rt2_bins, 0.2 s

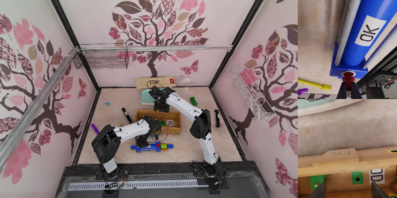R 372 -24 148, 25 -4 -97, -20 -98 -1, 62. L 145 142 81, -10 33 -94, -96 -27 1, 6. Camera -128 71 888, 64 -1 -77, -2 -100 -1

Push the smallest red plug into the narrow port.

0 128 128 128 128 128 128 81 128 128 129 128 128 128 255
